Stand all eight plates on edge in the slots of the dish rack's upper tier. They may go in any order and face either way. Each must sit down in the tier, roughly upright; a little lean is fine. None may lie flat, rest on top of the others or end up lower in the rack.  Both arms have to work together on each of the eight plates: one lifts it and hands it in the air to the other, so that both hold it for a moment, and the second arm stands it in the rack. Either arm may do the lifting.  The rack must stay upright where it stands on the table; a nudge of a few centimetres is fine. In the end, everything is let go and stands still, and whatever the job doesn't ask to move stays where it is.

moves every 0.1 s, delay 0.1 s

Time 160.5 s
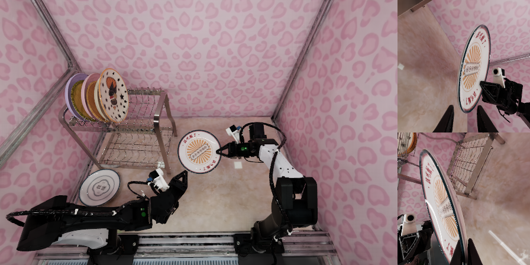C550 R520671365410540518543582537005 L484668338537517591538407502030

L499505500500500503500
hold
hold
hold
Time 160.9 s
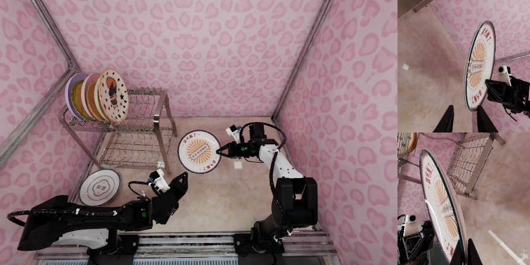C550 R520671365410540518543582537005 L484671338537520591542409503030

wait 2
L500500502500499498500
L501500504499499497500
L504501510499499495500
L507501516499499492500
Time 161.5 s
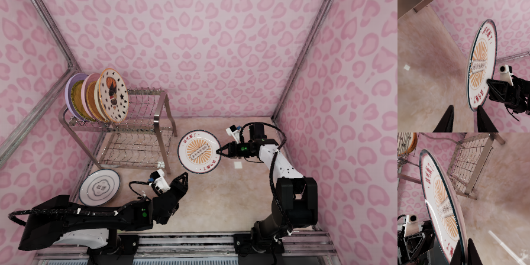C550 R520671365410540518543582537005 L485671338537520591543410503030

L510500522499500492500
L511496523499500491500
L512491520500501491500
L512486516501501491500
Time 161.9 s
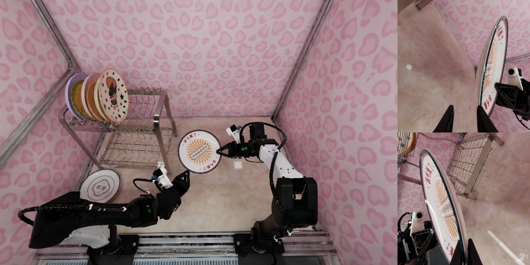C550 R520671366411540519545581537005 L486677343536523590543410505030

R498499497 L511484515501500491500
R497499495498498502496 L510483514502500492500
R496498494497497502496 L510482515502500492500
R495498493497497503496 L510482516502500491500
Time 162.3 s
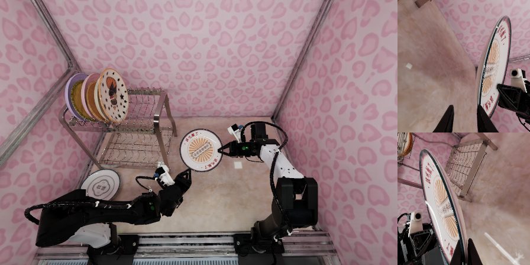C550 R522671368412542522547579538005 L487678346536524590543410506030

R494497492497497503496 L510481516502500492500
R493497492497496504496 L510480516503500491500
R492496490496496504496 L510479515503500491500
R492496489496496505496 L509478514503500491500
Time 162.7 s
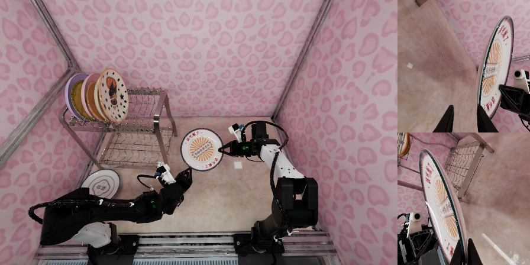C550 R523672369413543524550578538005 L488679347536524590544410507030

R491496488495495505496 L509476513503500491500
R491495488495495505496 L508476512503500491500
R491496487495495505496 L509476511503500491500
R491496487495495505496 L508476511503500491470
